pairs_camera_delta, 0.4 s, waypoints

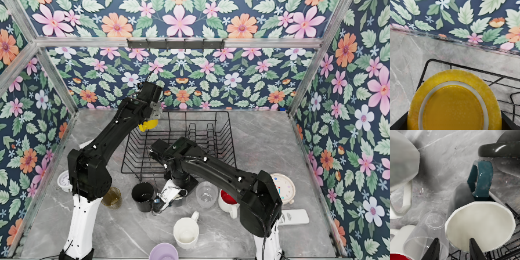R -46 215 809, -1 63 78, -74 -53 42, 34. L -205 -74 971, -18 -6 98, 97 -17 17, 83. Camera 900, 1 -63 -78

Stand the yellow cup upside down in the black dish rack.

R: position x=+9 y=+3 z=-3 rotation rx=-1.1 ry=+2.3 rz=-0.2 grip=+1 | L: position x=+0 y=+0 z=+0 rotation rx=+0.1 ry=+0.0 rz=-0.8 grip=-42
